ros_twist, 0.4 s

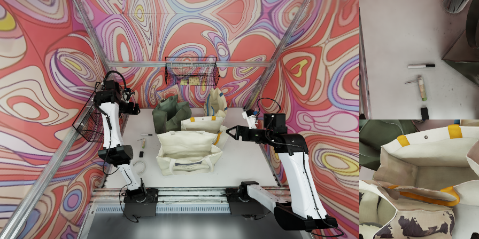R 234 -209 349, 57 54 -62, 24 -83 -50, 92. L 401 367 335, 48 -6 -88, -10 -100 1, 92. Camera -124 67 893, 63 1 -77, 0 -100 -1

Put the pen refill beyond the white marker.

right_twist: {linear: {x: 0.000, y: 0.000, z: 0.000}, angular: {x: 0.00, y: 0.00, z: 0.00}}
right_gripper: {position: 0.092}
left_twist: {linear: {x: -0.013, y: -0.001, z: -0.080}, angular: {x: 0.00, y: 0.12, z: 0.33}}
left_gripper: {position: 0.080}
